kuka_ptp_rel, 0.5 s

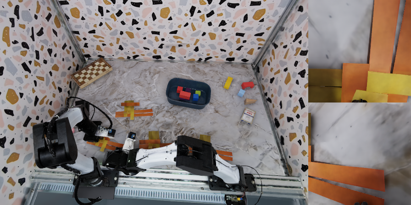R joints 85 130 89 -21 29 91, 125 203 16, 53 36 -77, -9 -88 -47, 0. L joints 15 86 40 -49 12 112, 195 319 19, -3 -23 -97, -99 11 0, 0. Camera -143 18 893, 54 3 -84, 3 -100 -2

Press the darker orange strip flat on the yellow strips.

L: PTP_REL {A1 0.93, A2 -8.32, A3 4.17, A4 -5.62, A5 1.42, A6 -1.47}
